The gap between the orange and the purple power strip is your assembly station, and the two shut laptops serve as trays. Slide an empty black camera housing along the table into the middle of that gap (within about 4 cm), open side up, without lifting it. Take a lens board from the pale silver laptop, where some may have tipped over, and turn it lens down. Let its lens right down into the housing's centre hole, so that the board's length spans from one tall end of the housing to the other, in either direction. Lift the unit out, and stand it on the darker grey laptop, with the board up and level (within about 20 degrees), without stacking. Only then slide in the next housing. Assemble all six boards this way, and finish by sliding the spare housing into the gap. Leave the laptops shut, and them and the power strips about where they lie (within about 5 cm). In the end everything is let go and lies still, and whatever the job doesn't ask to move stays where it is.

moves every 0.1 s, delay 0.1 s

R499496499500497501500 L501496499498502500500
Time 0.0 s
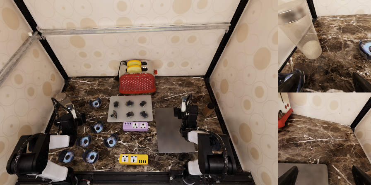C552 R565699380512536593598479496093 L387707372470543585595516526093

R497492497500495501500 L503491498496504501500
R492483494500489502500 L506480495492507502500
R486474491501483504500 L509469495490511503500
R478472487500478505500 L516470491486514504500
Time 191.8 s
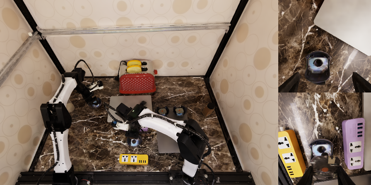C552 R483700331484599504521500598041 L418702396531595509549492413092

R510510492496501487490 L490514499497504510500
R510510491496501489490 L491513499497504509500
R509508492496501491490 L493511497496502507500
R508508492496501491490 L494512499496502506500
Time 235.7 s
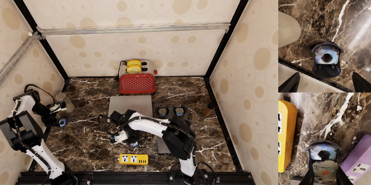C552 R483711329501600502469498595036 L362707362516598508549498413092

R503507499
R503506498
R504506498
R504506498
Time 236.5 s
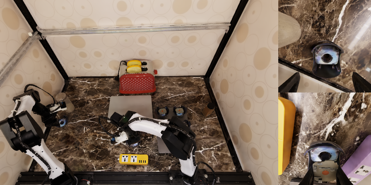C552 R484713329502600502469498595036 L362707362517598508549499413092

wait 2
R500502499
R500503498
R500504498
R500505499
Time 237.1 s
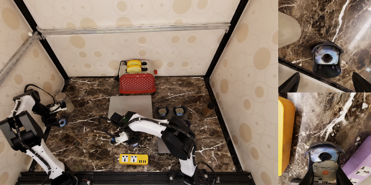C552 R484713328502600503469498595036 L362707362517598508549499413092

R500506500
R499508501
R499508501
R499508501
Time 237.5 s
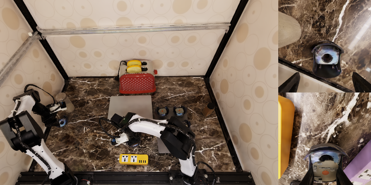C552 R484715328502600502469498595036 L362707362517598508549499413092

R499507501
R499505501
R499503501
R499502501
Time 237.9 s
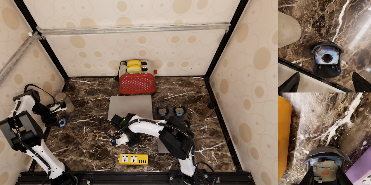C552 R484717328502600502469498595036 L362707362517598508549499413092

R499501501
R499501501
R499501501
R499501501
hold
R500500500500500500540
R500499500500500500540
R500499500500500500540
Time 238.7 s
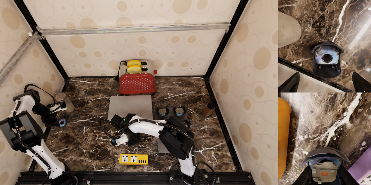C552 R484718328502600503469498595062 L362707362517598508549499413092

R501498500499500499516
R501497500499500499508
R501497500
R501499500498502501500
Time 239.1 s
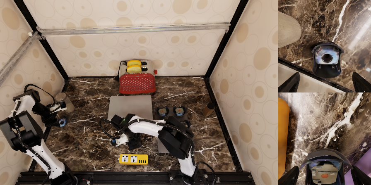C552 R484718328502600502469498595090 L362707362517598508549499413092

R500502501497504503500
R500503501497504503500
R500505500498503503500
R500508500498502502500
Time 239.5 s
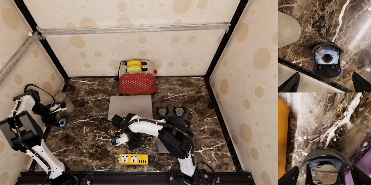C552 R484719328501600502471499596090 L362707362517598508549499413092

R500509500
R500510501
R500509501
R500507500
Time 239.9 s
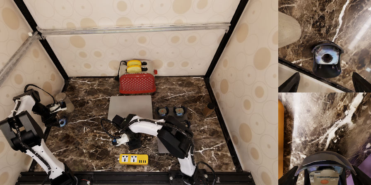C552 R484720328501600501472499596090 L362707362517598508549499413092

R499504500
R499503499
R500502499
R500502499
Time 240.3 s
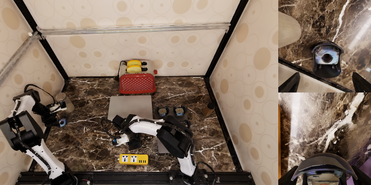C552 R484722329501600501472499596090 L362707362517598508549499413092

R500502499
hold
hold
hold
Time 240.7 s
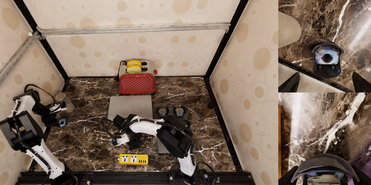C552 R484722328500600500472500596090 L362707362517598508549499413092

hold
hold
R501500500500500500491 L501504500500501501494
R500500500500500500491 L502507500500501501494
R500500500500500500482 L504515499500502501500
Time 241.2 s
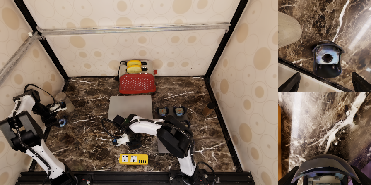C552 R484722328500600500473500596084 L362707362516598509549499413089

R500500500500500500482 L506523497
R500500500500500500482 L507530496498503500500
R500500500500500500482 L507532499499503500500
R500495500500500500491 L505530501
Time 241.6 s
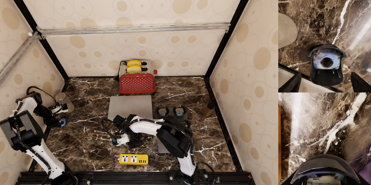C552 R484722328500600500473500596072 L363713362516598508549499413087

R500490500500500500491 L504528500
R503478500500501500491 L503520500
R505467500500503501490 L503515500
R515461500501505501490 L504510499
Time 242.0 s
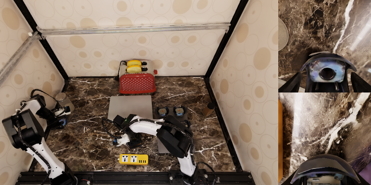C552 R485722328501600499473501596072 L363720362517598508548499412087

R526458499502507503490 L504508498
R537467497502508502490 L505507496
R546480494501508501490 L505507495
R546491493500507499490 L505507495
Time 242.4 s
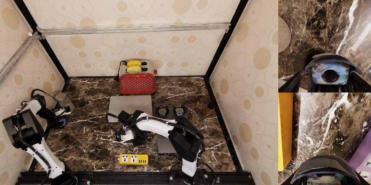C552 R493713328499600500479500598072 L363721363516598510548501412087

R544495494500507500490 L506507494
R542494496501506501490 L504505495
R540493497502505502490 L502503497
R539494498503504502490
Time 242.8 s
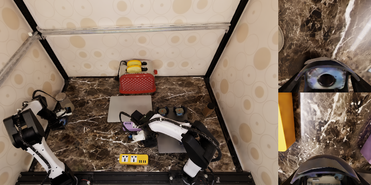C552 R509713326502600497489503599072 L364722362517598508547499412087

R539495498503503502490
R538496498503503502490
R524495500503501502490
R519497500503500502490
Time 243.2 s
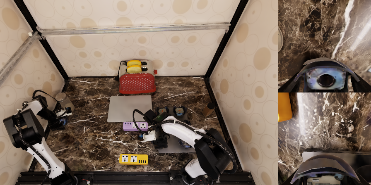C552 R523713325501600497497503600072 L364722362517598508547499412087

R517500500
R519502499502500501490
R517500500503500501490
R508498502504499501490
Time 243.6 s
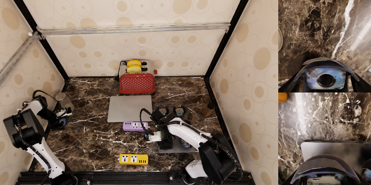C552 R529715324501600497499503600072 L364722362517598508547499412087

R505500502504498501490
R503501503503498501490
R504503503503499501490
R504503504503499501490
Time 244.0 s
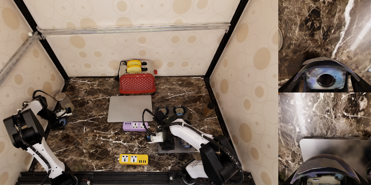C552 R531717323501600497499503600072 L364722362516598507547499412087

R502502503503499501490
R501502503503499501490
R500503503503499501490
R500502503503499501490
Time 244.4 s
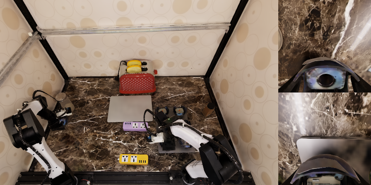C552 R532718323500600498500502600072 L364722362516598507547499412087

R500500503
R500500502
R500500502
hold
hold
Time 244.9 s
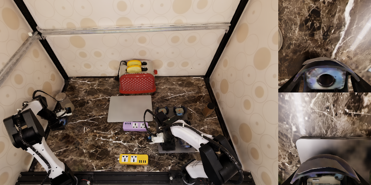C552 R532719323500600498499502600072 L364722362516598507547499412087

hold
hold
hold
hold
R500500501500500499516 L500500500500500500495
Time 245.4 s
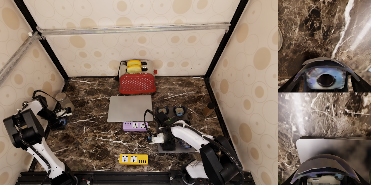C552 R532719323500600499499501600072 L364722362516598507547499412087

R500499501500500499516 L500500500500500500495
R501492501500500499512 L500500500500500500491
R501484500 L500500500500500500491
R507470500 L500500500500500500491
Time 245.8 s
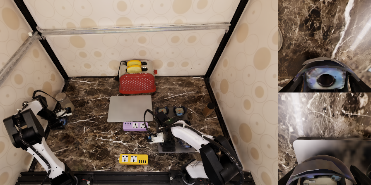C552 R532719324499600500499500600086 L364722362516598507547499412080

R512458503 L500499500500500500491
R513461501 L500500500500500500491
R522466499 L502499499500500500491
R531472496496499498500 L504499498500500500495
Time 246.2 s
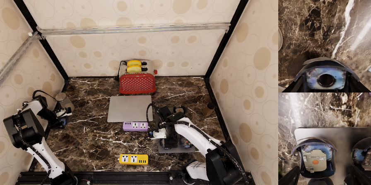C552 R534710327498600503500497600086 L364722362516598508547499412071

R536472498497499499500 L505499498500500500495
R537473500498497500500 L509499496500500500495
R538476500498495500500 L514499494500501500506
R540479501498494500500 L517499492
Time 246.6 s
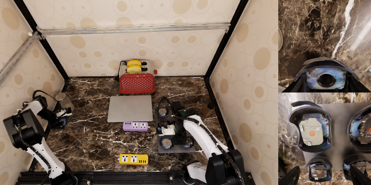C552 R547703329500600502504498600086 L364722362515598508547500412071

R527484499498494500500 L517500492
R526487500498493500500 L525500489497500497500
R529489501498493501500 L532500486497501496500
R539489504498496501500 L540500482496501495500
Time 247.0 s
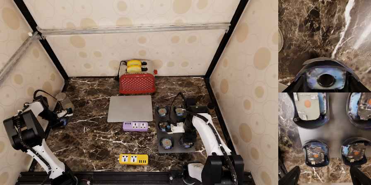C552 R558700330500600502502498600086 L365722362511599511546504411071

R527490503498496501500 L535500483496501493500
R525493504498494501500 L538500481496500493500
R500500500500500500500 L500500500500500500500
R500500500500500500500 L500500500
